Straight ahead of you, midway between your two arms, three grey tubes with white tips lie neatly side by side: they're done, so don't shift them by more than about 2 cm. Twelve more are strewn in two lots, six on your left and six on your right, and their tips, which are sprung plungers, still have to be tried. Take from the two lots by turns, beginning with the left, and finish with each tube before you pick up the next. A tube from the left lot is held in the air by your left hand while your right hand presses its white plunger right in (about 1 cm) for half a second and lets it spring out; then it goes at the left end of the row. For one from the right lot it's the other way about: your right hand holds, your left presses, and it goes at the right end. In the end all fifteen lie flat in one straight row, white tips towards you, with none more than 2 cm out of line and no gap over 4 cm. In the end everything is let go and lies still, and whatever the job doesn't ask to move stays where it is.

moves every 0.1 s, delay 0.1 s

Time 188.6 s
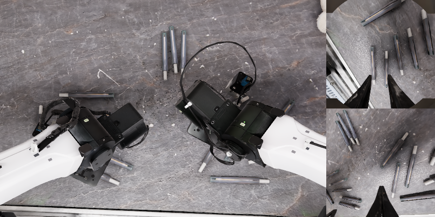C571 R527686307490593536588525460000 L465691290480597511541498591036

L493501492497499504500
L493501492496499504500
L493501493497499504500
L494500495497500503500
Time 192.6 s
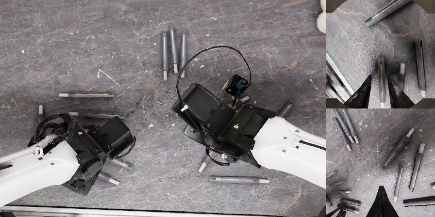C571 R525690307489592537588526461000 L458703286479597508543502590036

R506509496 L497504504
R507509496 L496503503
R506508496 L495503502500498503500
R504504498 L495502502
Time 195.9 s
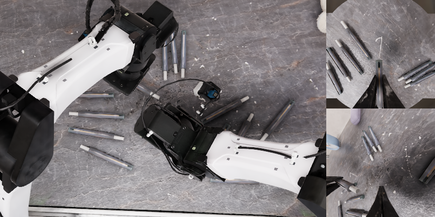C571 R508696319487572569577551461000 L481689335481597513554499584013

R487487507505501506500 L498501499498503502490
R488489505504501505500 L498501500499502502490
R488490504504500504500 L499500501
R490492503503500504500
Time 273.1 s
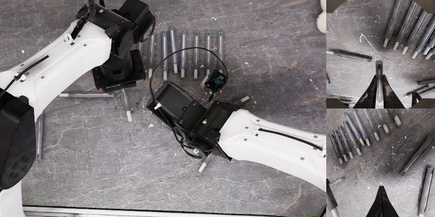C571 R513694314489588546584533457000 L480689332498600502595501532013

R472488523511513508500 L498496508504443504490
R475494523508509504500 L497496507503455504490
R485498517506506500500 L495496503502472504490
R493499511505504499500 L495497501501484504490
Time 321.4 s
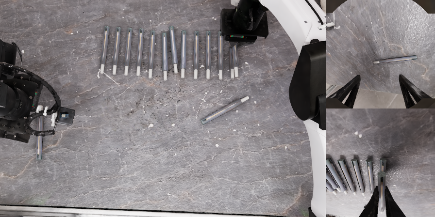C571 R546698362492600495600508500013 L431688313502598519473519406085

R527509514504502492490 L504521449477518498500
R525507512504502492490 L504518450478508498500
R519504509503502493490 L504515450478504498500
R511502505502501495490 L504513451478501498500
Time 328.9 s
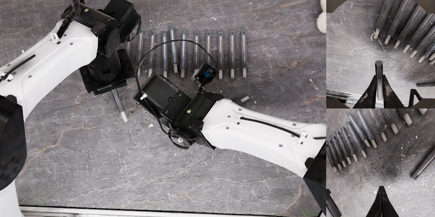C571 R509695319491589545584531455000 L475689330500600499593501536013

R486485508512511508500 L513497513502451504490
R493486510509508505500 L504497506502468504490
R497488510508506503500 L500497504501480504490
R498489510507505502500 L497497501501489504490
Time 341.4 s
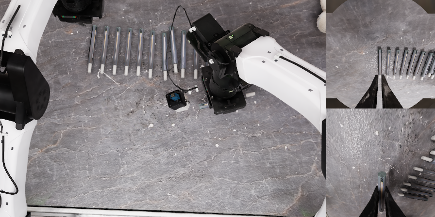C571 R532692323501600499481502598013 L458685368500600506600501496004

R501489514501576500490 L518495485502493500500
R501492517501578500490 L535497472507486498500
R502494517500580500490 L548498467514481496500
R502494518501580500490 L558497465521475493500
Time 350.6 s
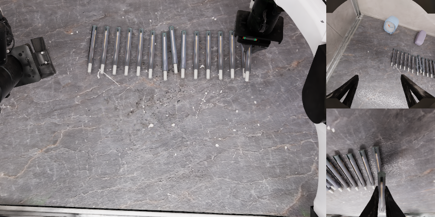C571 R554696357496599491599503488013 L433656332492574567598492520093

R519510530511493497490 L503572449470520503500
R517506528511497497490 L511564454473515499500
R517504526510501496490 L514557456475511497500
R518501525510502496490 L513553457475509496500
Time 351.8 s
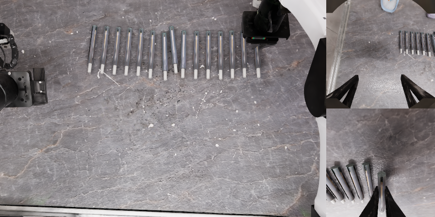C571 R560701363499600497600501498013 L431671324497583556600502502093

R498496503 L501514479489500499500
R498498500 L500510483491500500500
R498498499 L499508487493500500500
R499499499 L499505491495499500500
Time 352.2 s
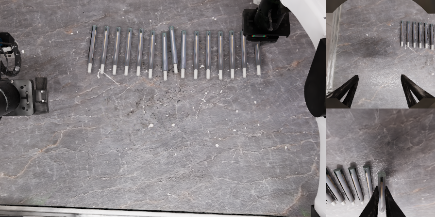C571 R560701365500600499600500498013 L431674321499587550600501501093

R499499499 L499503495
hold
R499499499
hold
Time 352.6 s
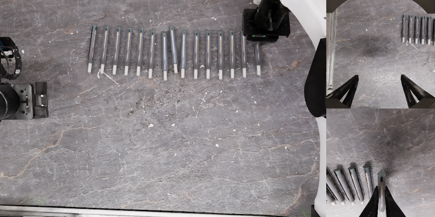C571 R560701365500600499600500498013 L431675318498589545600501501093

L500499502
L500499502
L500499502
L500498502
L500498502
L501498502
L501498502
R499503499 L500498502
R499507499 L500498502
R500511499 L501498502
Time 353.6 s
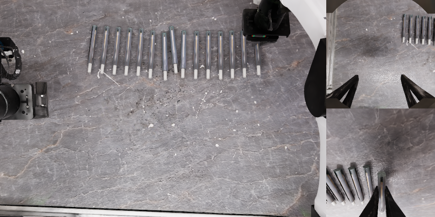C571 R560701365500600499600500498013 L431675318498589545600501502093

R500515499 L500498502
R500516498 L500498502
R500515499 L500498502
R500514499 L500498501
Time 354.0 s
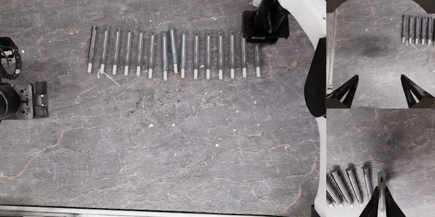C571 R560703365500600499600500498013 L431675318498589545600501502093

R500513498 L500499501
R501512498
R501511497
R501511497
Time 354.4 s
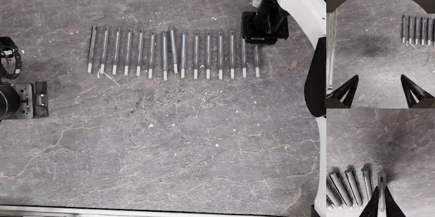C571 R560703365500600499600500498013 L431675318499589545600501502093

R500511497
R500510497499500499514
R501509497499501499513
R501507498499501499511
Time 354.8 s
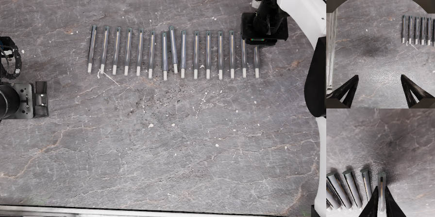C571 R560705365500600499600500498019 L431675318499589546600501502093

R501504500
R500502501
hold
R501494501
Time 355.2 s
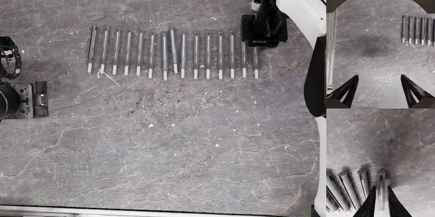C571 R560706364500600499600500498024 L431675318499589546600501502093

R501487500
R500466501
R500447502
R501431500
R503425493
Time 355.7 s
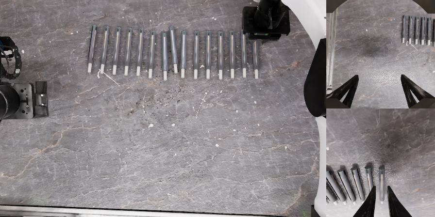C571 R560697367499600501600501497024 L431675318499589546600501502093

R509439476501499499540
R515456461502499499540
R525475441508498499540
R528472444522497501531
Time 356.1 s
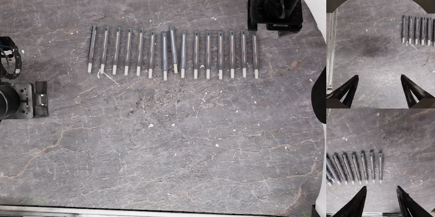C571 R561684362499600500600501497063 L431675318499589546600501502093

R533471448534496502522
R534471457541496503507
R530476468540496502500
R527479474537496501500
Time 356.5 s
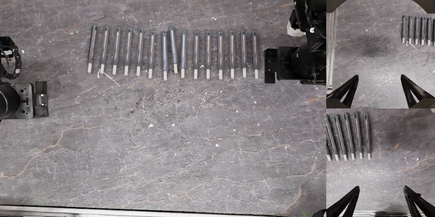C571 R571681333499599513600501499093 L431675318499589546600501502093

R518481488529496500500
R513484495523496499500
R506485506516497499500
R503489508511498499500
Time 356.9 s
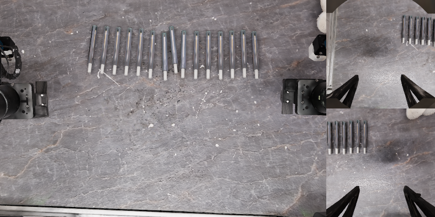C571 R578679321498592539600502502093 L431675318499589546600501502093

R502488509508498499500
R501489507507499499500
R502490506506499499500
R502490505506499500500
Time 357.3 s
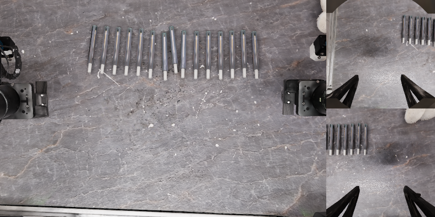C571 R578678322498591542600501503093 L431675318499589546600501502093

R502491505505499500500
R501493503504500500500
R500497501
hold
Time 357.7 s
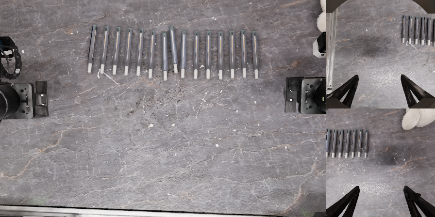C571 R578676323498589546600501503093 L431675318499589546600501502093

hold
hold
hold
hold
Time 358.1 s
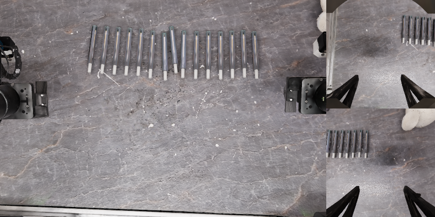C571 R578676323498589547600501503093 L431675318499589546600501502093

hold
hold
hold
hold
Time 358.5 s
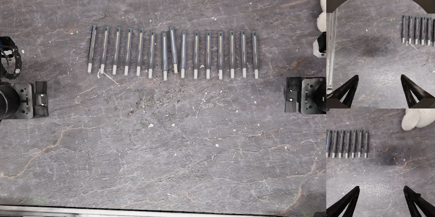C571 R578676323498589546600501503093 L431675318499589546600501502093

hold
hold
hold
hold
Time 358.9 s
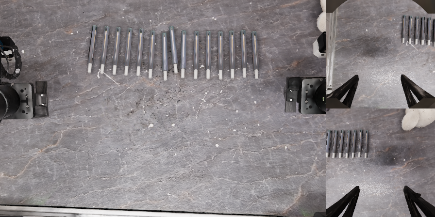C571 R578676323498588547600501503093 L431675318499589546600501502093

done
